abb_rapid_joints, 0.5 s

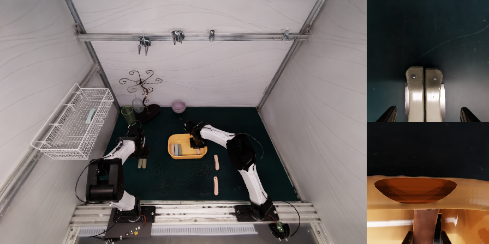R joints 39 133 105 -57 10 35, 381 -37 19, 18 -8 -98, 5 -99 9, 26. L joints 1 88 52 -40 0 2, 302 311 53, 24 0 -97, -1 -100 0, 64. Camera -124 68 879, 64 -1 -77, -1 -100 0
T_ROB_R: MoveAbsJ [38.8,132.6,105.0,-57.2,9.7,35.1], vmax, fine, tool0;
T_ROB_R: g_MoveTo 25.9;
T_ROB_L: MoveAbsJ [1.3,88.2,51.7,-39.7,0.4,1.7], vmax, fine, tool0;
T_ROB_L: g_MoveTo 63.8;

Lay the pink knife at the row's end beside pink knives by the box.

T_ROB_R: MoveAbsJ [38.7,131.8,120.5,-74.9,10.0,35.0], vmax, fine, tool0;
T_ROB_R: g_MoveTo 21.5;
T_ROB_L: g_MoveTo 64.3;
